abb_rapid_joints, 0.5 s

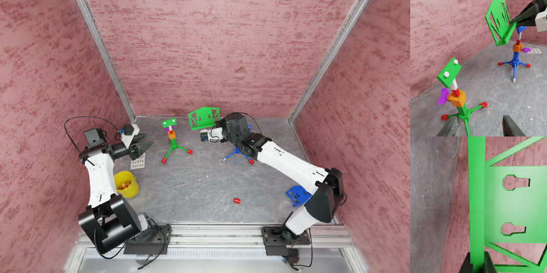R joints 42 95 84 -13 15 -82, 405 7 314, 83 40 -39, 36 17 92, 11. L joints 32 74 64 -48 76 63, 310 306 305, 62 -75 -21, -78 -62 -10, 46. Camera -120 75 863, 63 -2 -78, 0 -100 3
T_ROB_R: MoveAbsJ [42.2,94.5,84.1,-13.3,14.7,-82.2], vmax, fine, tool0;
T_ROB_R: g_MoveTo 10.6;
T_ROB_L: MoveAbsJ [31.9,74.3,64.3,-47.7,75.9,62.8], vmax, fine, tool0;
T_ROB_L: g_MoveTo 45.9;

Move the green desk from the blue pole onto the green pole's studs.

T_ROB_R: MoveAbsJ [46.9,109.1,98.9,-12.7,10.8,-81.9], vmax, fine, tool0;
T_ROB_R: g_MoveTo 0.0;
T_ROB_L: MoveAbsJ [39.2,68.0,74.4,-65.7,76.0,70.2], vmax, fine, tool0;
T_ROB_L: g_MoveTo 46.9;
